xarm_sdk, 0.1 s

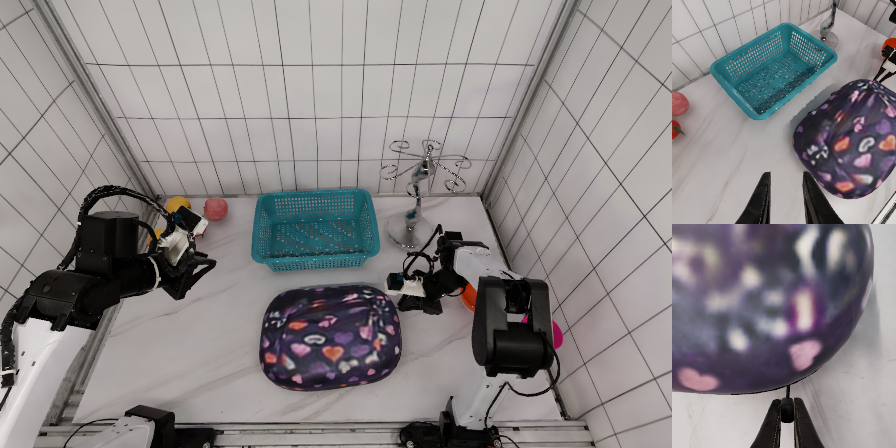R 293 -229 70, -2 58 -81, 100 3 0, 9. L 260 190 324, 60 -49 -63, -63 -78 0, 21. Camera -125 -58 887, 64 0 -76, -1 -100 0
right.set_servo_cartesian([293.2, -229.0, 70.3, -179.7, -35.6, 91.4])
right.set_gripper_position(80)
left.set_servo_cartesian([259.8, 190.4, 323.8, 179.9, -50.8, -38.6])
left.set_gripper_position(189)

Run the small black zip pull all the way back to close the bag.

right.set_servo_cartesian([298.4, -228.8, 66.5, -178.9, -34.9, 90.6])
right.set_gripper_position(0)
left.set_servo_cartesian([259.7, 190.4, 323.7, 179.9, -50.8, -38.6])
left.set_gripper_position(184)
